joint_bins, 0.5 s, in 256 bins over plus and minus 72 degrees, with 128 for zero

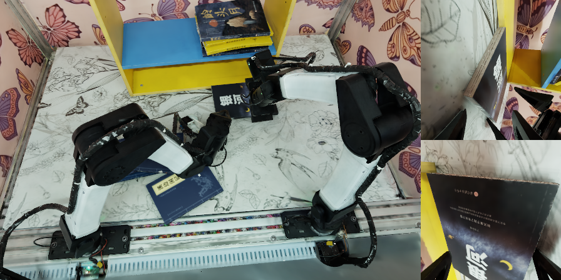R joints 20 102 60 -21 8 103, 389 -185 36, 46 4 -89, -88 -8 -46, 93. L joints -59 124 52 47 -31 -102, 332 -78 33, 85 -40 -35, 32 -16 94, 54. Camera -115 2 710, 49 -4 -87, -8 -100 0

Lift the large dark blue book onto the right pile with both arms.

128 126 132 122 128 128 255 128 128 128 128 128 128 148
